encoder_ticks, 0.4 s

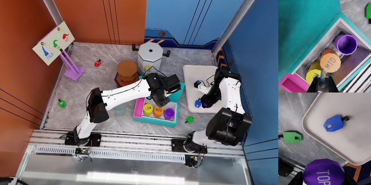R joints -18 85 70 -77 5 -60, 225 -394 137, -5 -8 -100, 67 -74 2, 58. L joints -65 123 122 -73 -2 -9, 208 -121 164, 17 -22 -96, -82 -57 -1, 17. Camera -141 -9 913, 46 1 -89, 6 -100 2
1845,3017,2844,1170,2106,1367,58,1307,3445,3436,1212,2021,1945,17

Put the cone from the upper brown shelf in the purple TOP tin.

1845,3017,2844,1170,2106,1367,54,1264,3552,3557,1177,2029,1932,14
